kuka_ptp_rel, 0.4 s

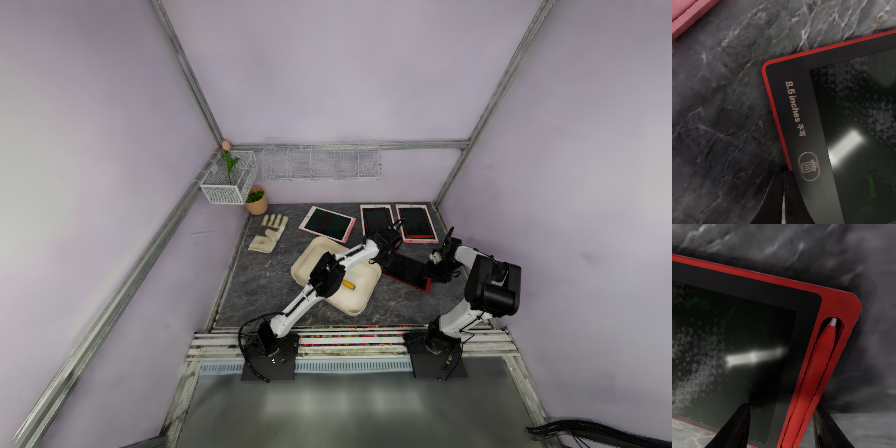R joints -21 97 53 -48 -11 -6, 256 -366 18, 3 20 -98, -28 -94 -20, 44. L joints -54 152 138 -54 -1 -13, 350 -176 14, 19 -29 -94, -66 -74 10, 0. Camera -110 62 879, 63 -1 -78, -1 -100 0

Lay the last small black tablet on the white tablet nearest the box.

R: PTP_REL {A1 -0.24, A2 -1.68, A3 2.21, A4 -3.43, A5 0.37, A6 -0.42}
